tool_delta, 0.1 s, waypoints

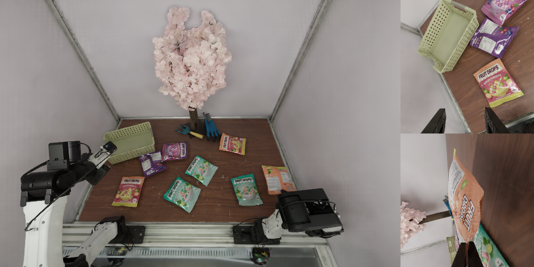R 385 785 287, -19 36 91, 5 93 -35, 5. L -391 559 318, -5 77 63, 75 45 -49, 44. Camera 871, -1 76 65, 100 2 0

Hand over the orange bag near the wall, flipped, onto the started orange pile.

R492477504501495489495 L511503492499501501540
